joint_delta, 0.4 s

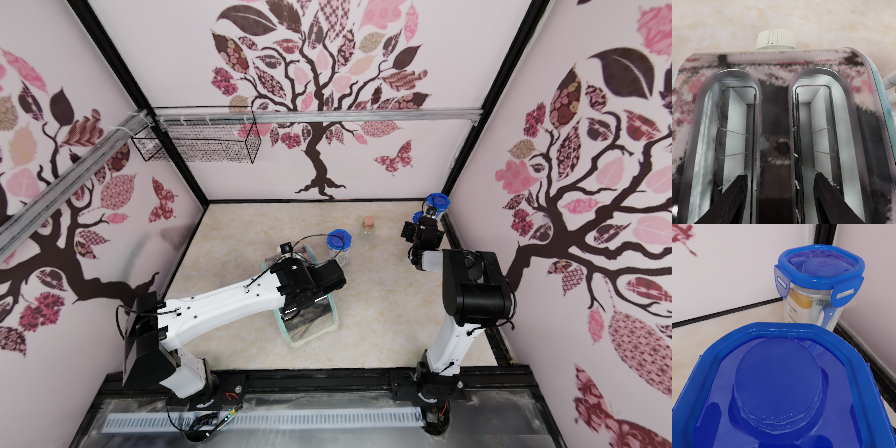R joints -5 108 51 30 15 8, 491 -396 104, 84 -34 -43, -38 -92 -1, 92. L joints -62 100 85 -71 -39 -83, 248 60 179, 59 25 -77, 38 -93 -1, 49. Camera -58 -58 796, 64 0 -77, -2 -100 -1

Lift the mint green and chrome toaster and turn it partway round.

R499517502502493489500 L504496491509502507499
